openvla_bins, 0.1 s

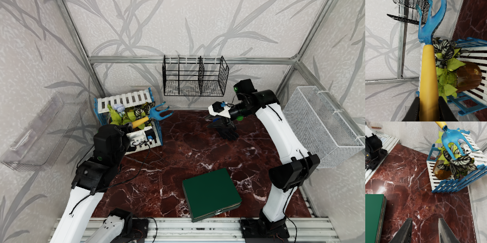R 111 2 706, -85 34 40, -17 -90 40, 35. L -203 23 655, 4 -49 87, 19 86 48, 22. Camera 883, 1 -65 -76

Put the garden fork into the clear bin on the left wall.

128 128 128 128 128 128 92 111 126 123 126 127 114 0
